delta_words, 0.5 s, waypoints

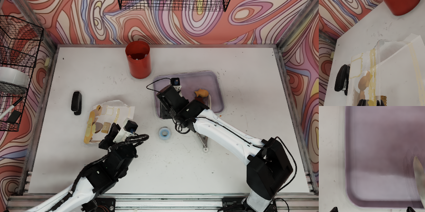R 45 802 338, -14 85 51, 99 11 9, 65. L -165 765 244, -18 36 92, 77 64 -10, 12. Camera 906, 0 92 39, 100 0 0

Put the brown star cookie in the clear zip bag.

R right 69 down 7 away 28 tipnear 5 cw 41 tipright 4 open 1 L right 1 down 2 near 1 tipaway 0 close 12
